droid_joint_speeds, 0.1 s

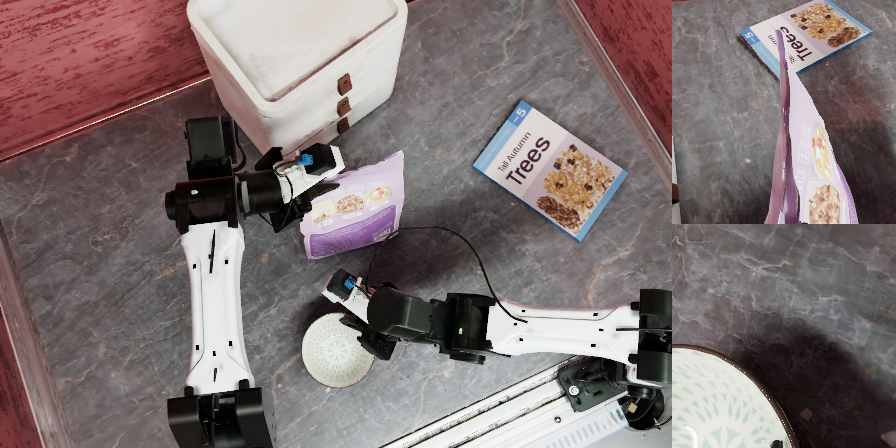R joints 57 104 56 -1 -1 21, 248 71 56, 36 55 -75, 64 -74 -23, 8. L joints -17 126 119 -63 57 69, 422 32 211, -6 -86 -51, -99 10 -4, 11. Camera 177 136 1018, 22 -11 -97, -40 -91 1

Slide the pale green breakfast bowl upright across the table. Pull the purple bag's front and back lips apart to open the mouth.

[0.00, 0.00, 0.00, 0.00, 0.00, 0.00, 1.00, 0.01, -0.01, -0.02, 0.04, 0.01, -0.02, 1.00]
